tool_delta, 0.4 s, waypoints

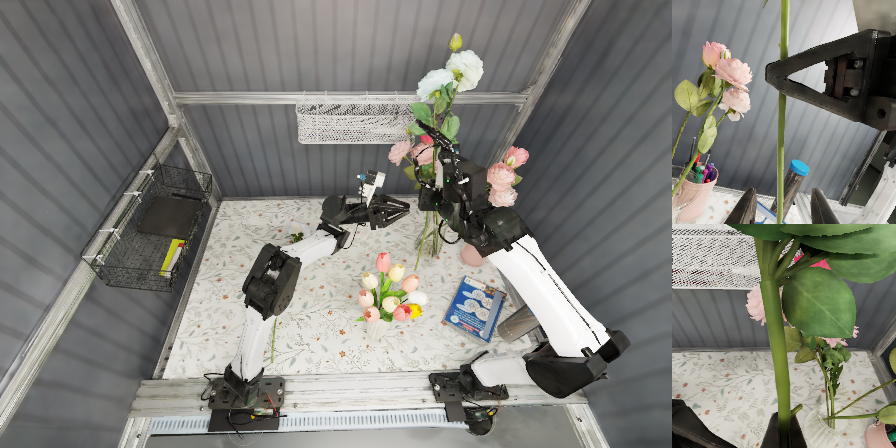R 238 468 511, -1 37 93, 100 0 1, 2. L 181 540 492, 95 -28 -12, -23 -37 -90, 33. Camera 891, 0 78 63, 100 0 0

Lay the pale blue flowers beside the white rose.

R500500500500500500498 L499490513504500498501
